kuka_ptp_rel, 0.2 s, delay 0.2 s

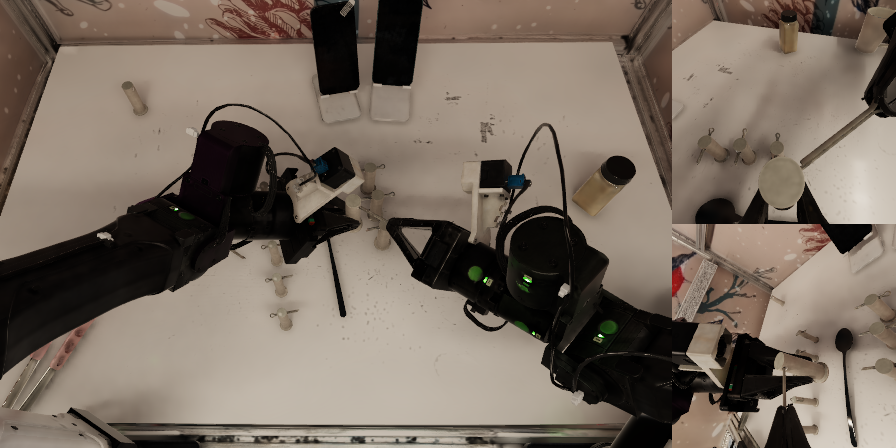R joints 44 66 26 22 -4 57, 255 -38 194, 63 72 -30, 22 -54 -81, 3. L joints -29 89 45 6 38 26, 297 20 140, 24 -83 -50, -96 -28 0, 19. Camera 9 30 700, 44 1 -90, 1 -100 -1

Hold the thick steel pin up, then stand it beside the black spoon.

R: PTP_REL {A1 -0.25, A2 -0.07, A3 0.04, A4 0.14, A5 -0.26, A6 0.00}
R: GRIP(0.0)
L: PTP_REL {A1 -0.01, A2 -0.10, A3 -0.12, A4 -0.08, A5 -0.04, A6 -0.01}
L: GRIP(0.0)
